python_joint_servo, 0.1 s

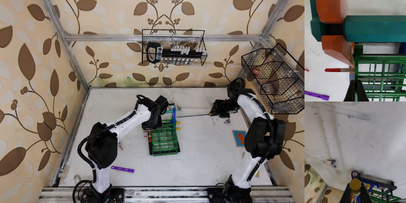R joints -7 108 92 -62 -22 77, 401 -286 134, 21 36 -91, -96 -9 -26, 13. L joints -41 108 94 -68 -9 -45, 312 70 137, 20 2 -98, 9 -100 0, 4. Camera -130 63 898, 63 0 -77, 0 -100 0
right.servo_j([-0.119, 1.892, 1.597, -1.090, -0.385, 1.347])
right.gripper.move(0.013)
left.servo_j([-0.719, 1.887, 1.640, -1.190, -0.149, -0.793])
left.gripper.move(0.004)

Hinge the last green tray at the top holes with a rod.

right.servo_j([-0.109, 1.888, 1.595, -1.087, -0.383, 1.358])
right.gripper.move(0.000)
left.servo_j([-0.714, 1.891, 1.647, -1.190, -0.150, -0.788])
left.gripper.move(0.000)
